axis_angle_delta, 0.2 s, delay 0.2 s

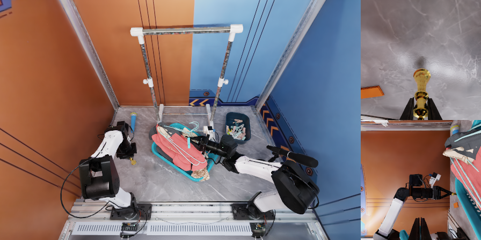R 284 7 235, 39 92 -1, 0 -1 -100, 3. L 258 345 90, -2 -1 -100, 27 -96 0, 18. Camera -127 57 878, 64 0 -76, 0 -100 0

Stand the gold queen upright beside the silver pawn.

right position: 0.2 0.1 -1.4; rotation: -0.34 0.73 -0.59 1.2; gripper: 0.0
left position: 9.1 7.2 0.1; rotation: 0.05 -0.11 0.99 4.4; gripper: 0.5
